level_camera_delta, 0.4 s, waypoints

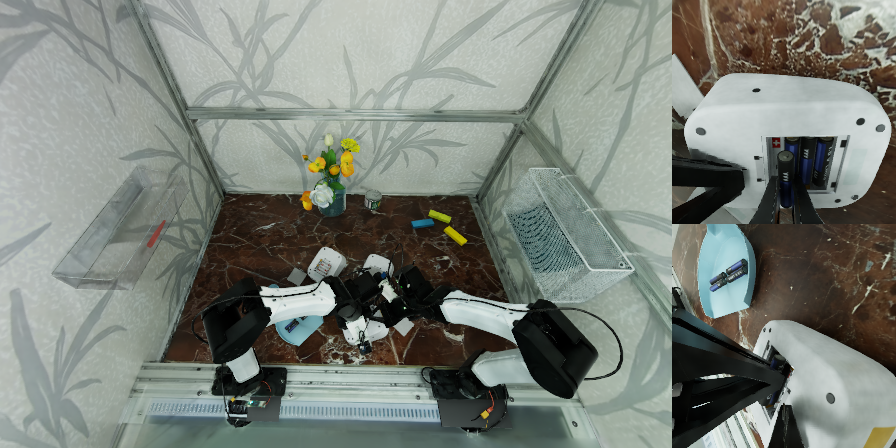R 110 830 300, -71 70 0, 59 61 53, 0. L 69 838 299, 30 95 10, -91 31 -27, 10. Camera 892, 0 78 62, 100 0 0

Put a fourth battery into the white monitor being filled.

R509513497497503493500 L507499495499501497496
